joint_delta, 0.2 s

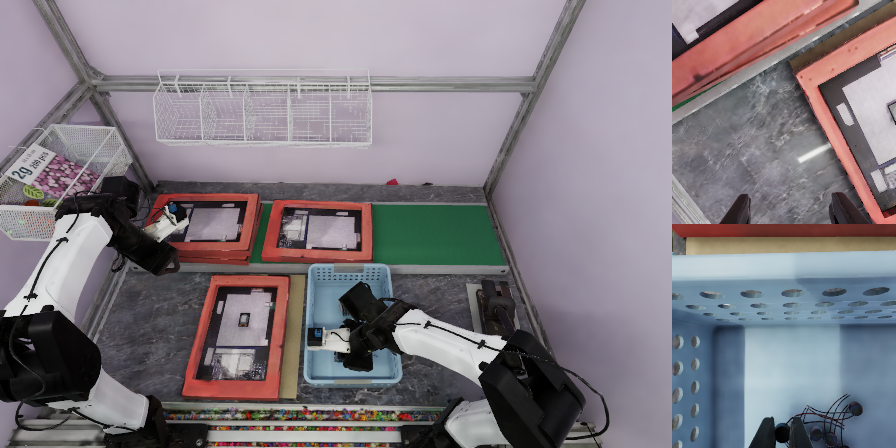R joints 42 80 40 -31 -22 -44, 167 -74 50, -1 47 -88, 100 0 -1, 7. L joints 8 92 87 -73 8 36, 330 323 185, 21 -13 -97, -50 -87 1, 47. Camera -108 -61 873, 63 0 -78, 0 -100 1

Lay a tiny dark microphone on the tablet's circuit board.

R495493515496489503495 L500500500500500500501
